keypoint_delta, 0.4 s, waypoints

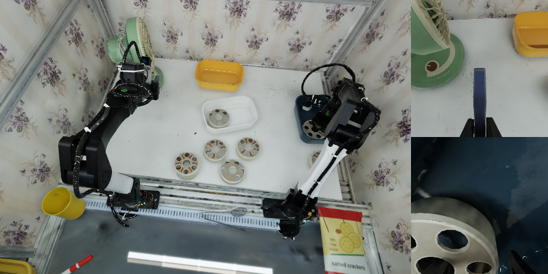R 519 861 545, 0 100 0, 72 0 69, 53. L -210 686 618, 14 63 77, 98 0 -18, 10. Camera 894, 0 87 49, 100 0 0

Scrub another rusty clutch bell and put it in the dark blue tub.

R497474492509504515502497509 L501500499489500503509500499
